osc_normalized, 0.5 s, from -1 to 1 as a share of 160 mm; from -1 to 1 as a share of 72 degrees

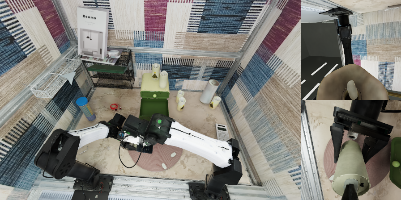R 143 51 241, 25 22 -94, 97 -7 24, 0. L 163 65 160, -32 -94 -9, 94 -33 13, 52. Camera -99 6 817, 66 3 -75, 7 -100 1

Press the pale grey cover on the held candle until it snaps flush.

[-0.013, -0.022, 0.072, 0.026, -0.007, 0.001, 1.00, -0.002, 0.001, 0.004, 0.000, 0.000, 0.000, 0.77]
